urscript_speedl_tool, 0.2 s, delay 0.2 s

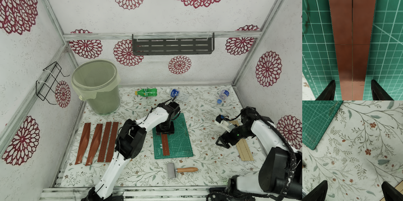R 370 778 377, -32 93 19, 77 14 62, 88. L 65 860 453, 1 100 0, 100 -1 5, 56. Camera 878, -1 77 64, 100 2 0

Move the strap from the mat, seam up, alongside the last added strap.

speedl(in_tool([0.005, 0.119, -0.007, -0.19, -0.20, 0.45]), a=5) # right
rq_move(17) # right
speedl(in_tool([0.000, 0.000, 0.000, 0.00, 0.00, 0.00]), a=5) # left
rq_move(103) # left
